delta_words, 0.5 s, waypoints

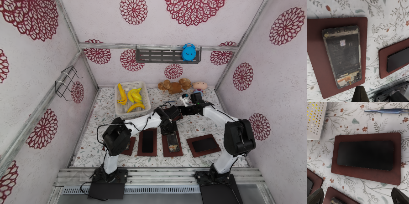R 206 757 535, -50 77 39, 86 38 35, 91. L 141 764 369, 42 91 0, 91 -42 4, 0. Camera 876, 2 77 64, 100 -2 0

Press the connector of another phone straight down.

R left 1 up 20 away 7 tipaway 3 tipleft 2 open 1 L right 7 down 34 near 32 ccw 4 tipleft 17
